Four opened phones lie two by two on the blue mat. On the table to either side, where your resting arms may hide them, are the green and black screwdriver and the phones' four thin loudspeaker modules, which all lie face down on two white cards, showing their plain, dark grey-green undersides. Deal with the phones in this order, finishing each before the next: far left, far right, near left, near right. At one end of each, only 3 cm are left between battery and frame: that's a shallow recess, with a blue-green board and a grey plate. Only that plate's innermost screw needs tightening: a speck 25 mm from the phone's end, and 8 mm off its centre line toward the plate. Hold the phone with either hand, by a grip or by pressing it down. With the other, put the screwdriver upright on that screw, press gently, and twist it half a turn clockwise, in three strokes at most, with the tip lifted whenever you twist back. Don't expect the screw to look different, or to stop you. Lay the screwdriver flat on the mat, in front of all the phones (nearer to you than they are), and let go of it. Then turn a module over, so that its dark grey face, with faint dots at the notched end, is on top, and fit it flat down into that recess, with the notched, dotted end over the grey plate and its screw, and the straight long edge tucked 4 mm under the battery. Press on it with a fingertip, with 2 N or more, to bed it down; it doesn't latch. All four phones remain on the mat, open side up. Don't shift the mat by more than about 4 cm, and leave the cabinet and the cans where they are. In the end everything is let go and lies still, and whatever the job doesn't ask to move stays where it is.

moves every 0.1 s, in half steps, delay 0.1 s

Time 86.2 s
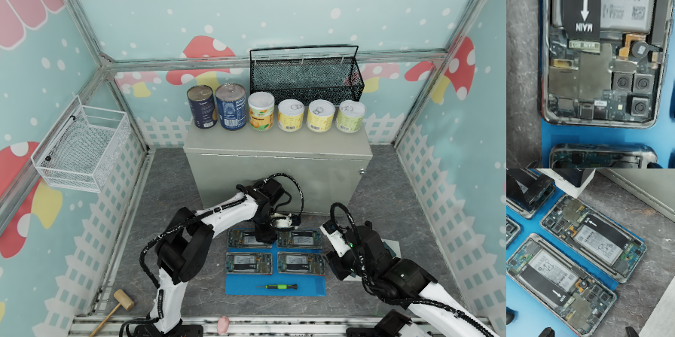C551 R548689327464576554583500555041 L509718352524597502499502400057

L495518496
L494518492497502499500
L495516491
L498512492
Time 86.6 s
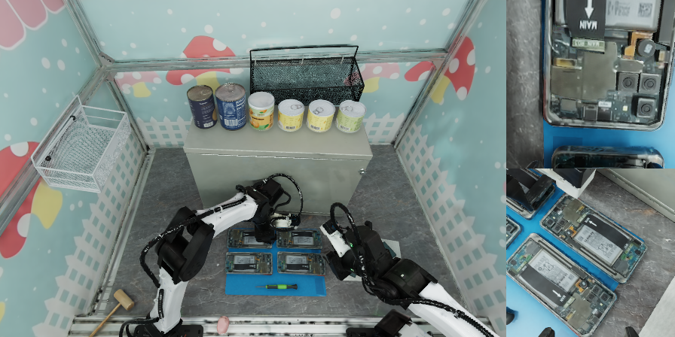C551 R548689327464576554583500555041 L508719352524597502499502400057

L500510496
L500508496
L500508496
L500508496
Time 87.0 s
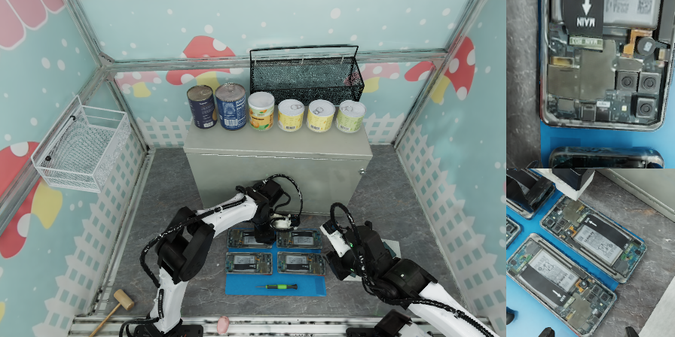C551 R548689327464576554583500555041 L508720352524597502499502400057

L501504497
hold
hold
hold
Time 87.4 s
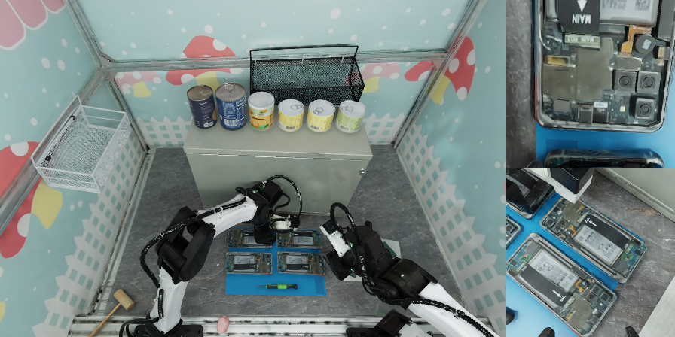C551 R548689327464576554583500555041 L508721351524597501498502400057

hold
hold
L496500497
L495502498499500503500
